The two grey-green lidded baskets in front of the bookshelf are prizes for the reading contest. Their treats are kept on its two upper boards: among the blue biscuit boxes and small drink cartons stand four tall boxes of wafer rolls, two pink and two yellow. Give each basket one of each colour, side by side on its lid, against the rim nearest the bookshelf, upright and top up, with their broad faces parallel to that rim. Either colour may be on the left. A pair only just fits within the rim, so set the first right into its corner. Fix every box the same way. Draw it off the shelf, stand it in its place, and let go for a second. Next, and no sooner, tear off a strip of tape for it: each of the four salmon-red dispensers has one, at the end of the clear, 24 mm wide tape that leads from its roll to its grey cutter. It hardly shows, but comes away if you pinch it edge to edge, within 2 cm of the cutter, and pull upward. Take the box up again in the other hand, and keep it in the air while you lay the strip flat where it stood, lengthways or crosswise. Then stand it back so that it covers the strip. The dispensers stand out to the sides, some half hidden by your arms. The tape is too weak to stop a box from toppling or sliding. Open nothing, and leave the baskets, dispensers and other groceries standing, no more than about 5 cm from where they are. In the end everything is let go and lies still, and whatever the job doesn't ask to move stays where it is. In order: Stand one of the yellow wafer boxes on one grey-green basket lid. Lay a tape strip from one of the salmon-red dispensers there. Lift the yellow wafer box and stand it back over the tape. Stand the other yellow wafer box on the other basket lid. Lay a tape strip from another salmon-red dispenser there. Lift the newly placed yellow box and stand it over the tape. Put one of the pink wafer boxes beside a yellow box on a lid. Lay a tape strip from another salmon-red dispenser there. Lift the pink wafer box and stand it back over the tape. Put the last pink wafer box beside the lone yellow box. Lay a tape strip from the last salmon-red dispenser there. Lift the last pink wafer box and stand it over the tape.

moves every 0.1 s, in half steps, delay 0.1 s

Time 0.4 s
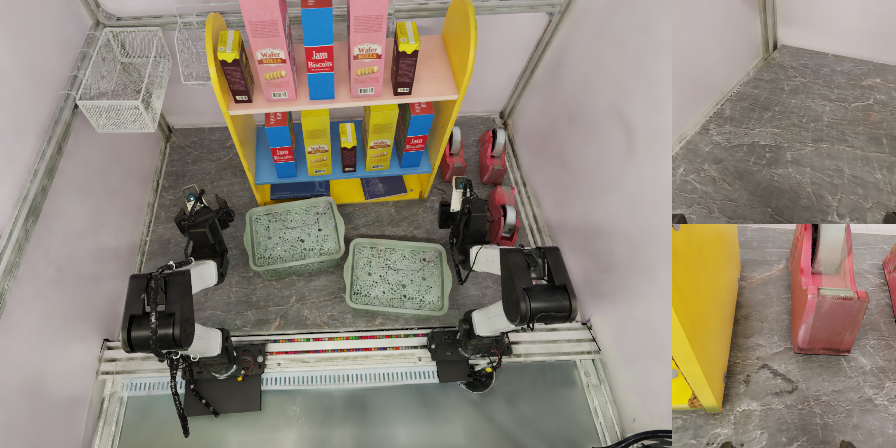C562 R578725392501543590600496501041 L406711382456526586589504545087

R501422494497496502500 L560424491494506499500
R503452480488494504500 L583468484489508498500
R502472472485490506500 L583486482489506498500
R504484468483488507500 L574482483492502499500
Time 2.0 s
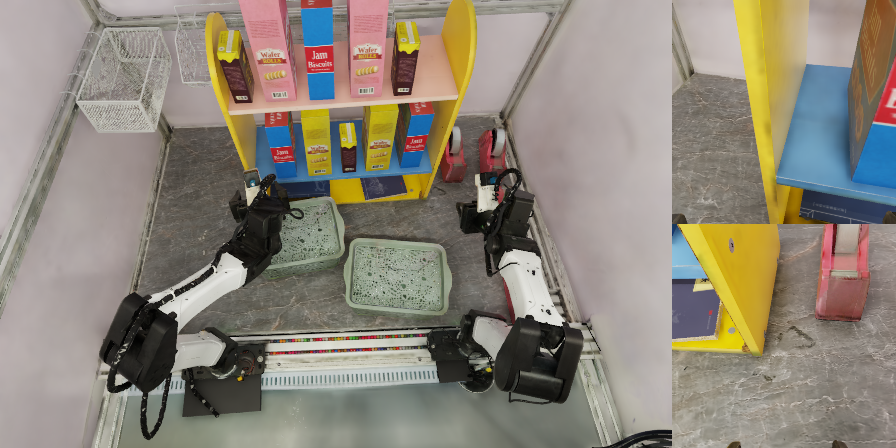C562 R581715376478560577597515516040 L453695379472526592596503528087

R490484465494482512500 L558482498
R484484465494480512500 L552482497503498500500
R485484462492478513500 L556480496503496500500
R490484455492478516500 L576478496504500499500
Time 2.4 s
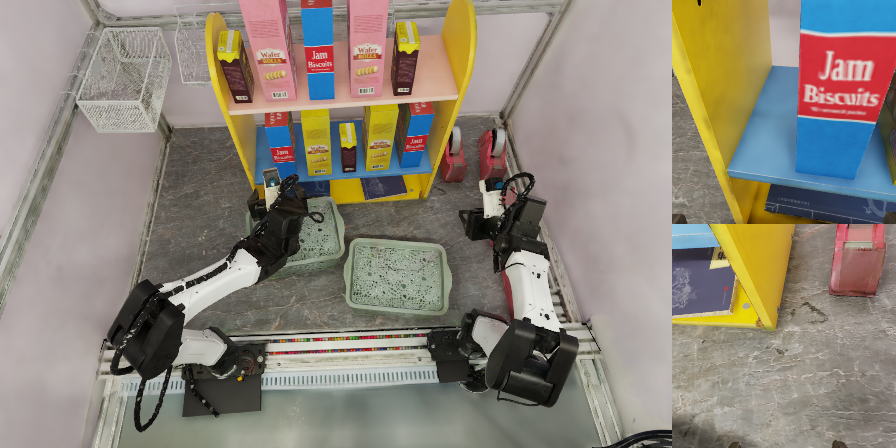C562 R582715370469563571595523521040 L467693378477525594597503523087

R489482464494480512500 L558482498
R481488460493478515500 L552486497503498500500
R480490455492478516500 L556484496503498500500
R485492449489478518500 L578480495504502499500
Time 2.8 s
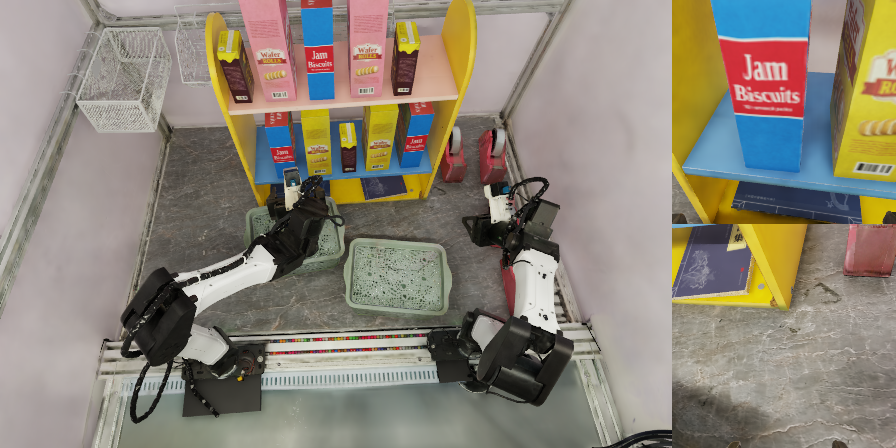C562 R583715364462565566592529525040 L478692378480524595598503520087

R483490460492482516500 L559484497
R479488461492480516500 L556486496503498500500
R478488456491480519500 L559484497503498500500
R482488451490480520500 L578482495504500499500
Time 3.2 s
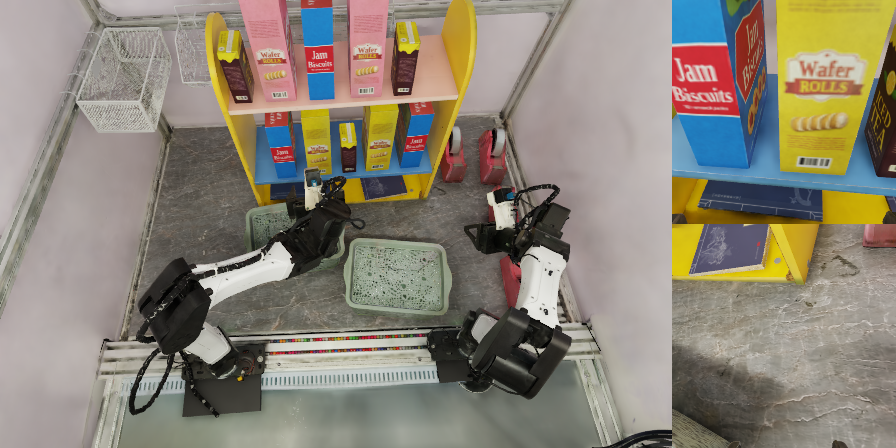C562 R583716359455566560589535528040 L488690378483523596598502517087

R481488460493482517500 L557486493
R477488458494482519500 L555488494504500502500
R475486456494482519500 L560486494504500502500
R480484452492482520500 L580484494504502502500
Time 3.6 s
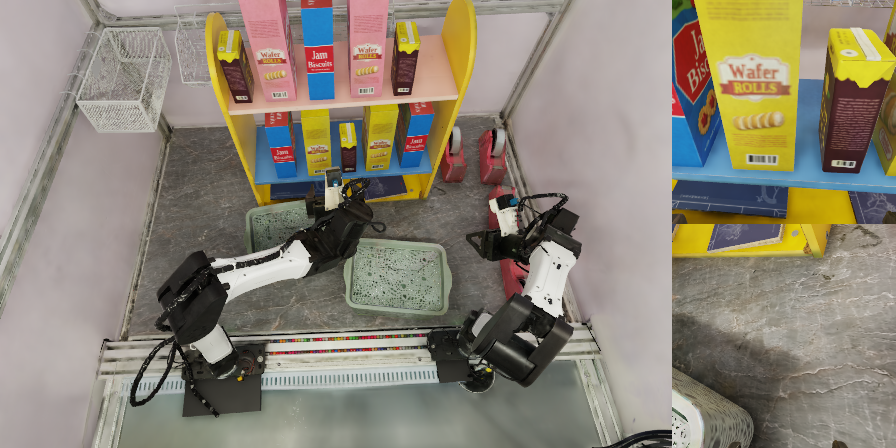C562 R583717353449567554586542530040 L499689377486522597599501514087

R477482462496484518500 L561488493
R476482460495484521500 L559490492502500503500
R476482460495486521500 L555490494502500503500
R479480461494488522500 L562488494504500502500
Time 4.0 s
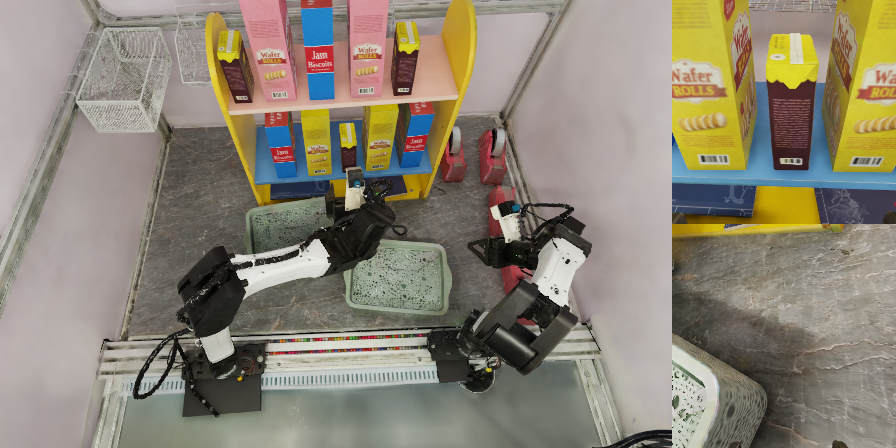C562 R583718348442567547582547533040 L511687376489520597599500511087

R477478465495488521500 L557492493502502503500
R478476474497490517500 L535494494
R479478478499492516500 L528494497
R483478480498494514500 L525494497502498503500
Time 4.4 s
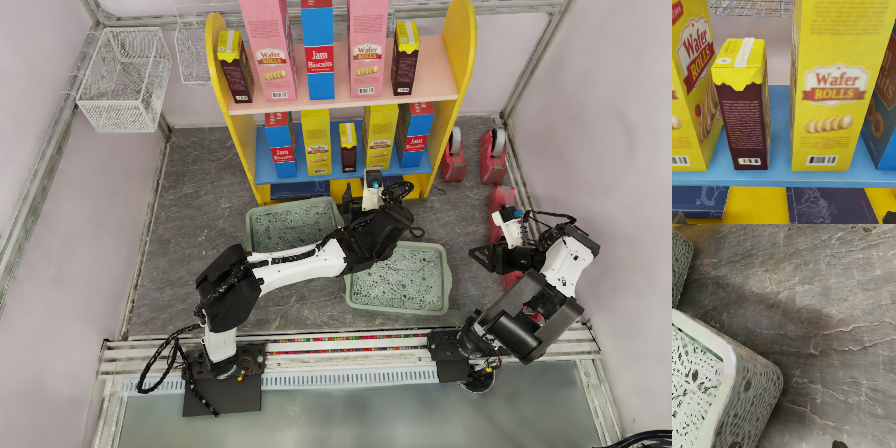C562 R582718344437565543578551536040 L519686375492519598600500508087

R484480482496494515500 L526496496
R484480482496496515500 L524500495
R485480483497496512500 L522496496502498503500
R485480483497496512500 L519494496
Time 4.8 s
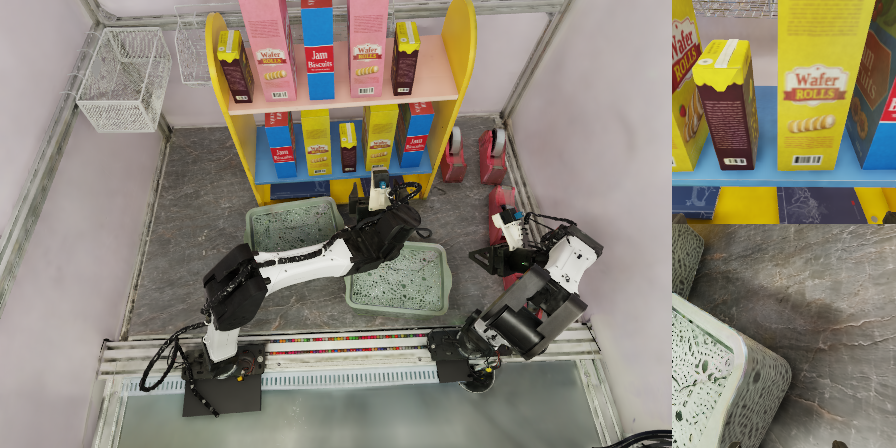C562 R581718343435564541576553537040 L523686375493519598600499507087

R485482483495496514500 L519494496501498504500
R487484482494498512500 L521494495502500506500
R487484485494498512500 L515498497
R488482487494498509500 L508500497500498507500
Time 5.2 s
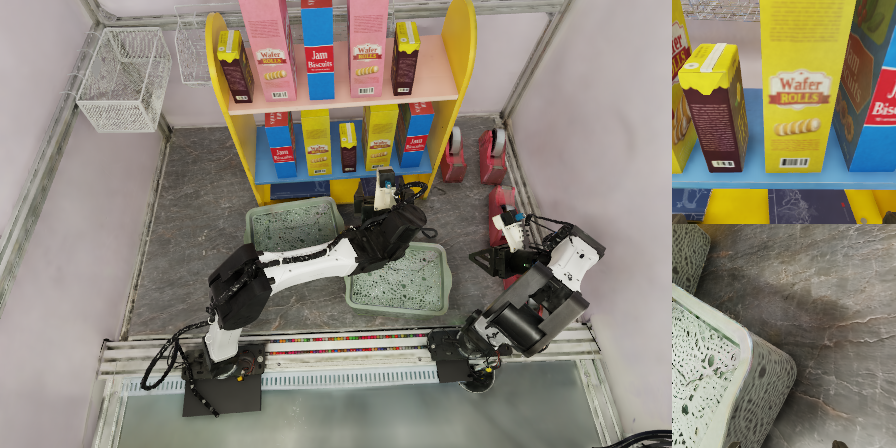C562 R581717341433563540575555538040 L526686375494518598600500506087

R486482488494498509500 L506500498
R487482489494500509500 L506498498
R487484489494500509500 L503498498
R487484489494500509500 L503500498
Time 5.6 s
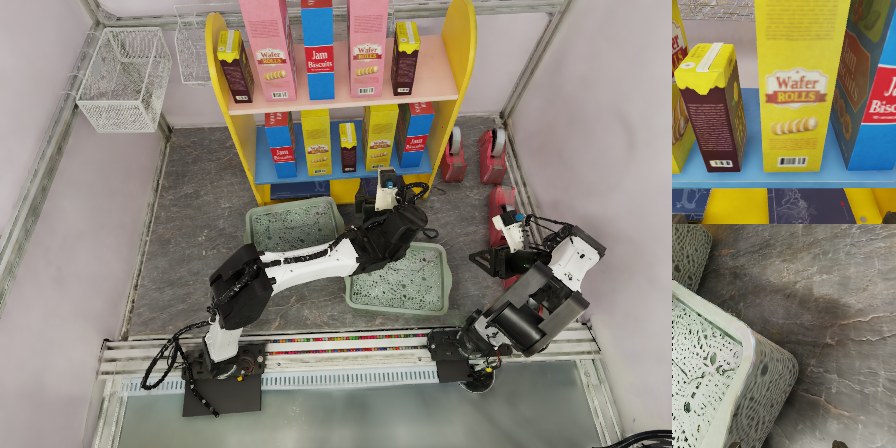C562 R581717341433563540574556538040 L526685375493518598600500507087

R489486491496500508500
R491488491497500507500
R494492495
R496496498
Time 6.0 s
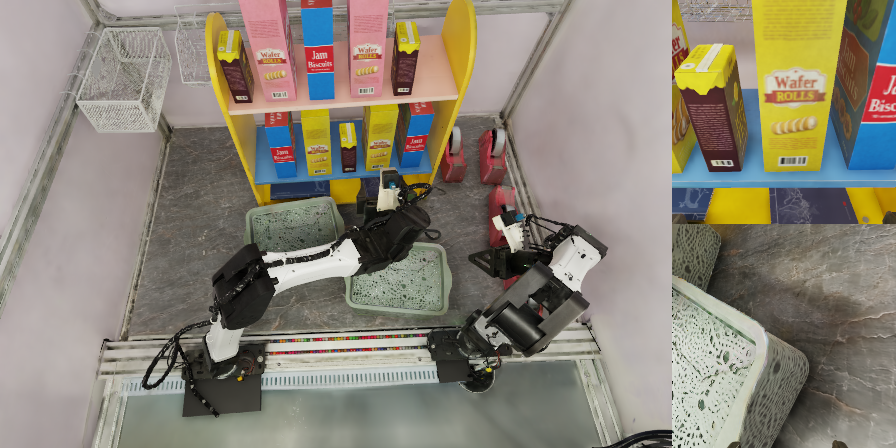C562 R580716340431561538572558537040 L526686375492518598600502508087

hold
hold
hold
L502498516504500499495
L501498532510498500495
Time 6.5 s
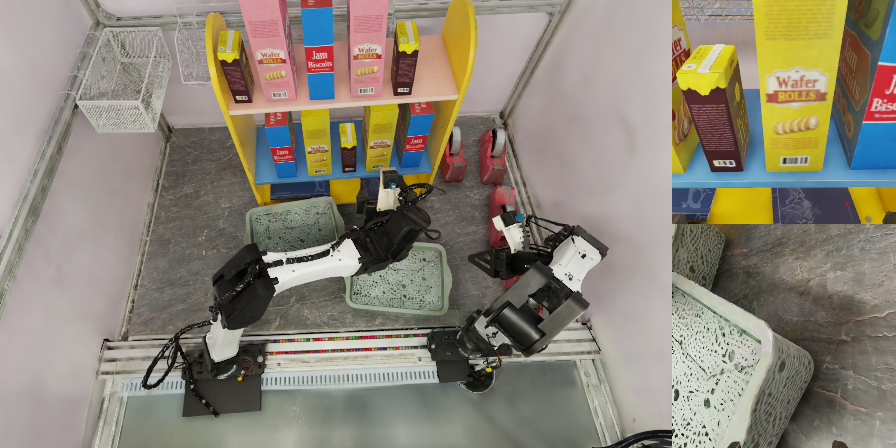C562 R580715340431561538572559537040 L526686375492518598600503508085

L501496559519496499500
L502494580525496497500
L494492598528496497500
L497486601526498496500
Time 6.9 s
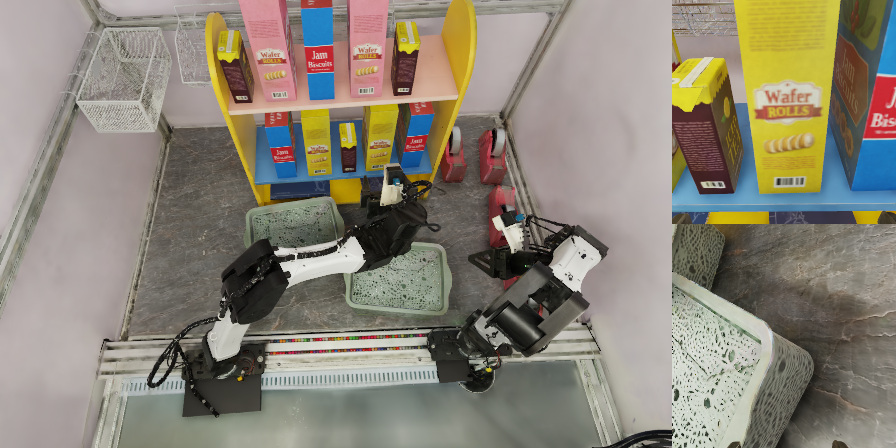C562 R580715340431561538572559537040 L527688384489509599599505511083

L502474578523502494500
L503462562519506491500
L502462553513508491500
L502470550510508490500
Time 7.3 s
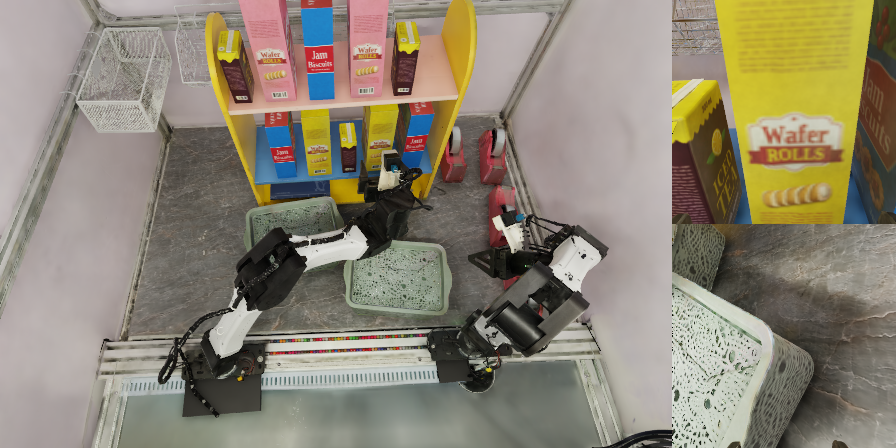C562 R580715340431561539572559537040 L527686395487502599599503513083

L499484553505506494500
L499496553503506498500
L500500552502506499500
L501502542502508499500
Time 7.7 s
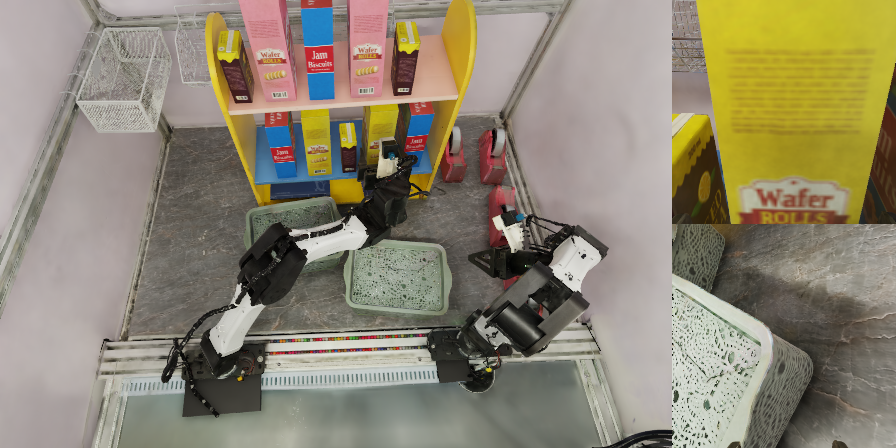C562 R580715340431561539572558537040 L526685402487500599599501513083

L500502537500508500500
L501502532500506500500
L502500530500506500500
L501502532500506500500
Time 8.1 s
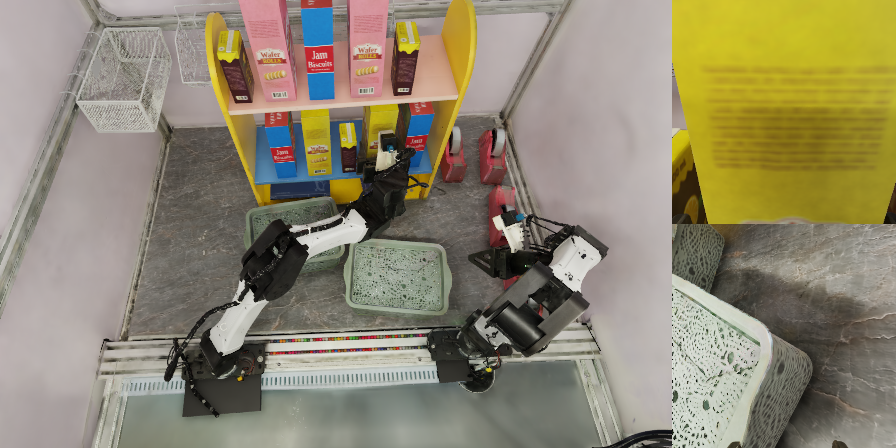C562 R580715340431561539572558537040 L526684406487500599599501513083

L500506530500506500500
L498506531
L498504528
L499504523
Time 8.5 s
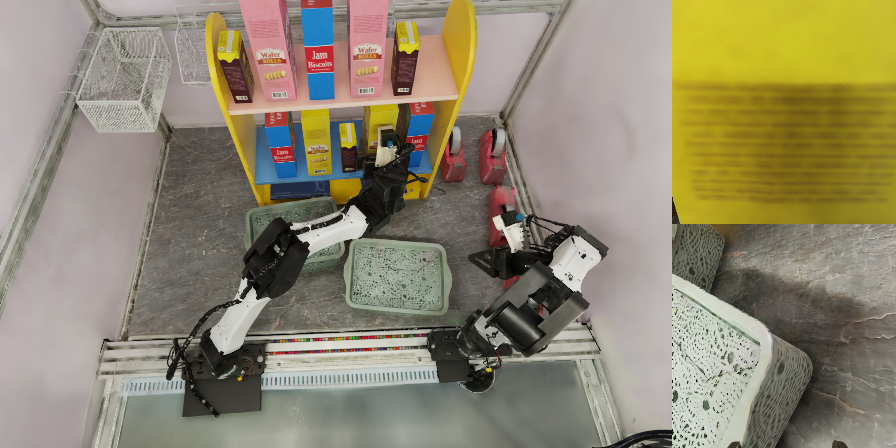C562 R580715340431561539572558537040 L526685409487500599599501513083

L500502517
L499502513
L499502513
L499502513
L499502513
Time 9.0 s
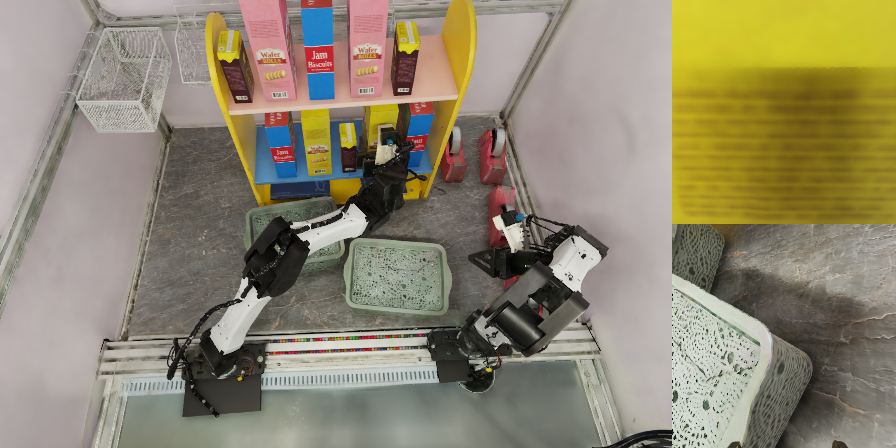C562 R580715340431561539572558537040 L526685409488500599599502512083

L498502511
L500502507
hold
hold
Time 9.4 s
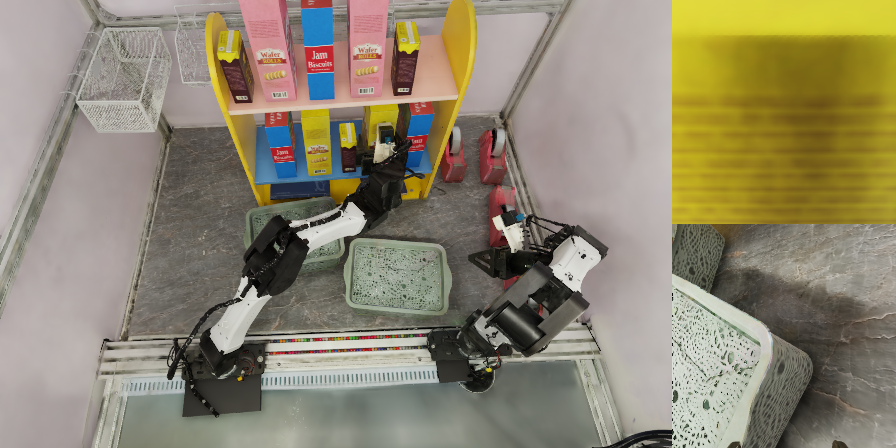C562 R580715340431561539572558537040 L526685411490500599599502510083

hold
hold
hold
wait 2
L499498498502500499467
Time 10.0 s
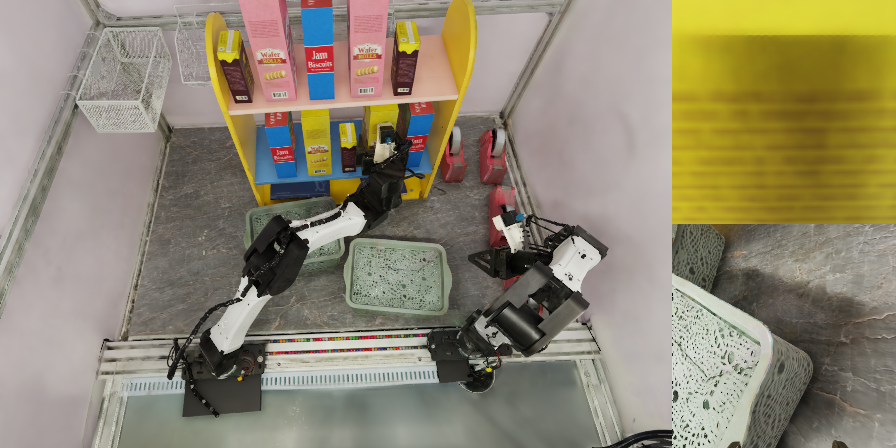C562 R580715340431561539572558537040 L526685411490500599599502510075

L499498498502500499467
L499498498502500499483
L499498498500500500493
L499498498500500500493
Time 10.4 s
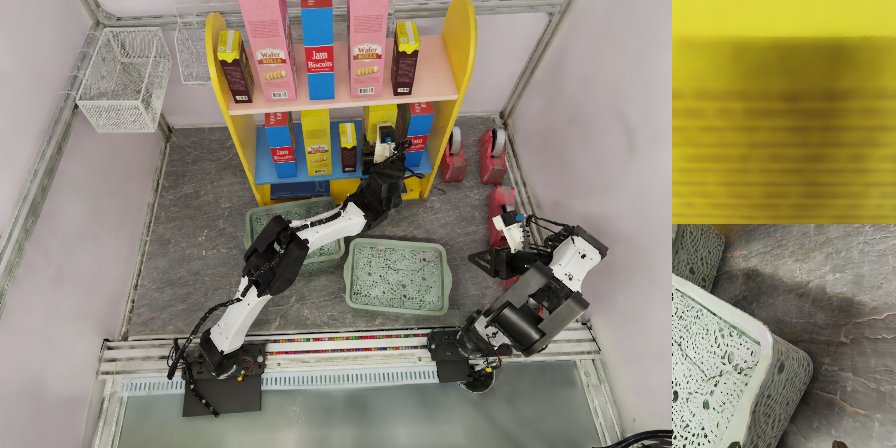C562 R580715340431561539572558537040 L526685411490500600599502510057

L499500498500500500493
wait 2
L501484494
L500468490
L501468492
L496468495
L496468495
L495468494
L495468494
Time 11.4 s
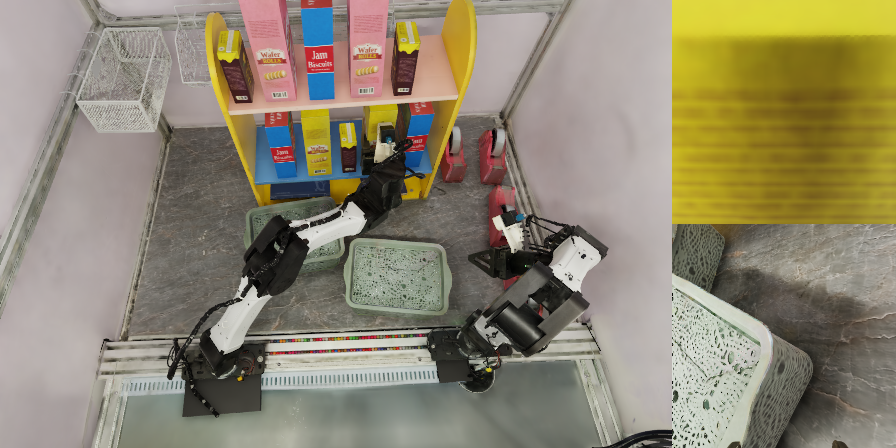C562 R580715340431561539572558537040 L526685411490500600599502510057

L495468494
L495470494
L496470495
L498472494
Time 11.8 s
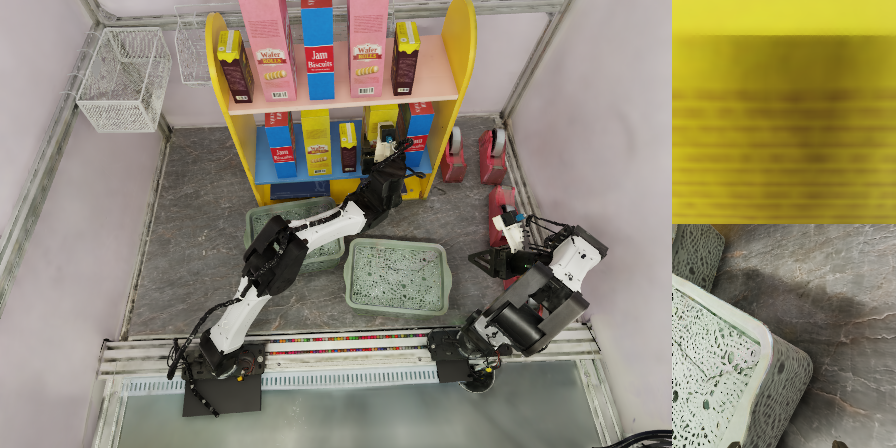C562 R580715340431561539572558537040 L526684411490501599599503510057

L499476496
L499486496
L500496497
L502504499
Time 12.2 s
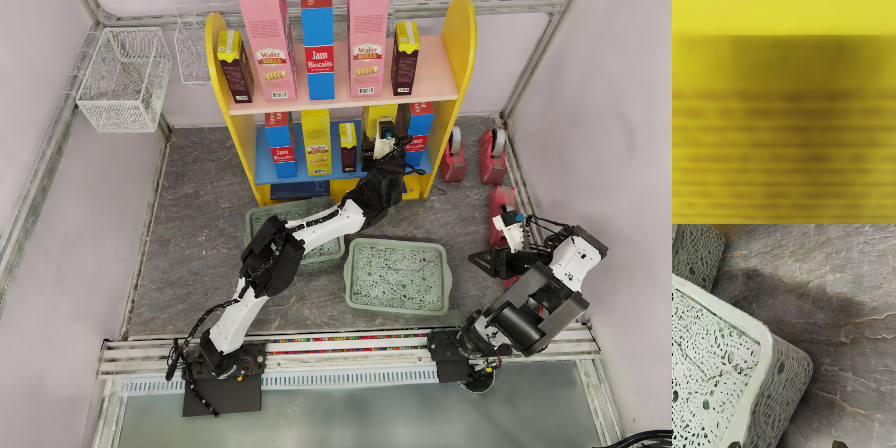C562 R580715340431561539572558537040 L525681410490500599599502510057

L503504500
L501504502
L501504502
L501504502
L500504500
L500504500
L501504502
L500504500
L501504502
L500504500
hold
L500504500
L500504500
L501506502
L500506500
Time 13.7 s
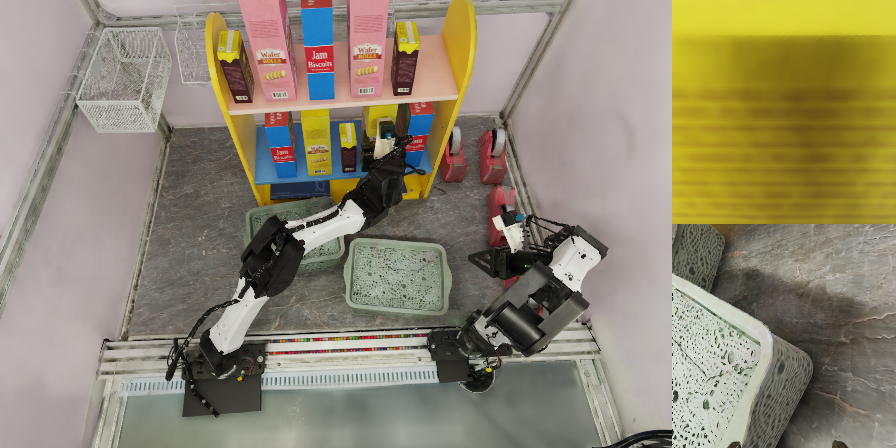C562 R580715340431561539572558537040 L526680410490500600599501510057

L503506488
L504506475
L507508448
L506504426
L503486412
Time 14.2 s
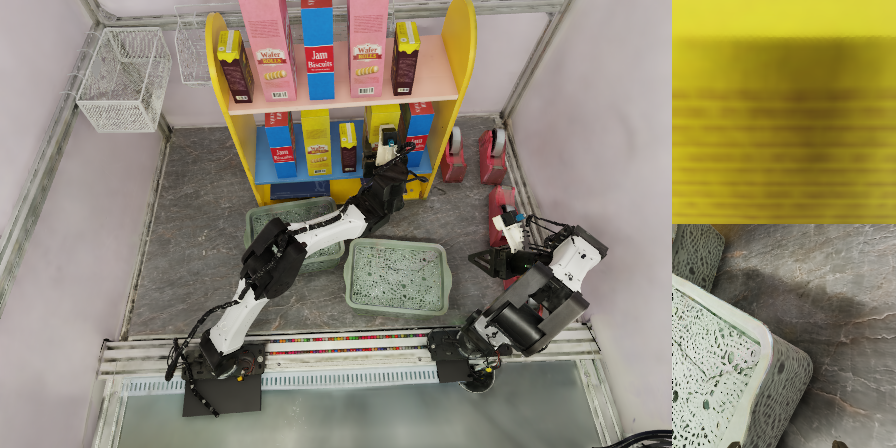C562 R580715340431561539572558537040 L528685402491501600600503509057

L499474407
L493476426502496496490
L490482435503502498490
L490488438503506500490
